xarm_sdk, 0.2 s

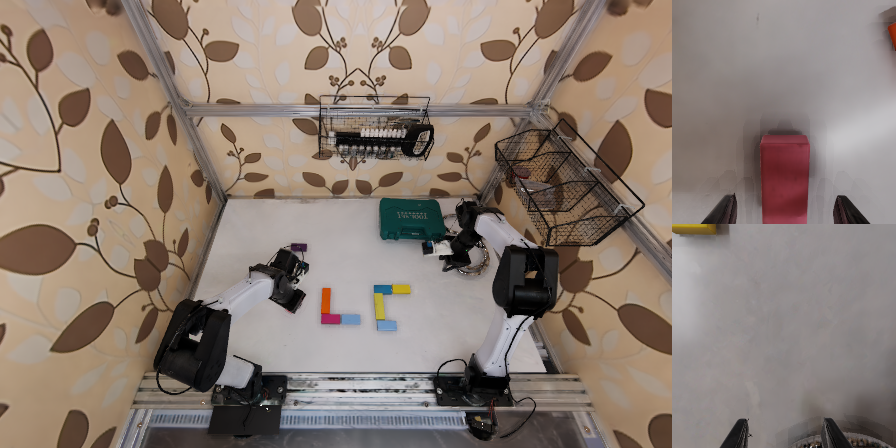R 369 -299 72, 0 20 -98, 100 -1 0, 40. L 249 214 39, 18 -10 -98, -50 -87 -1, 55. Camera -127 59 889, 63 1 -77, 1 -100 -1
right.set_servo_cartesian([369.3, -299.0, 72.3, -179.9, -11.7, 89.6])
right.set_gripper_position(362)
left.set_servo_cartesian([248.7, 214.3, 38.6, -179.7, -12.0, -29.8])
left.set_gripper_position(506)

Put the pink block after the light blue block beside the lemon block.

right.set_servo_cartesian([369.3, -299.0, 72.2, -179.9, -11.7, 89.6])
right.set_gripper_position(364)
left.set_servo_cartesian([249.8, 214.3, 26.6, -179.6, -11.7, -29.8])
left.set_gripper_position(494)
